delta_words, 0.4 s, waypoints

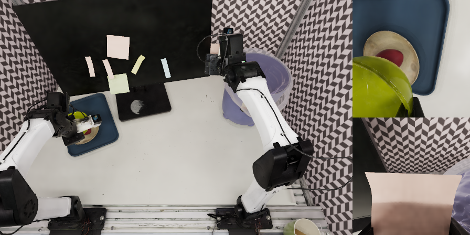R 167 532 594, 1 56 83, 100 0 -2, 74. L -381 742 404, -6 95 31, 45 30 -84, 4. Camera 861, 1 84 55, 100 -1 0

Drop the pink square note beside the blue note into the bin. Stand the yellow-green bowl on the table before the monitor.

R right 116 near 14 tipnear 10 cw 8 tipleft 1 close 7 L right 111 up 3 near 11 tipnear 1 ccw 16 tipleft 2 close 4
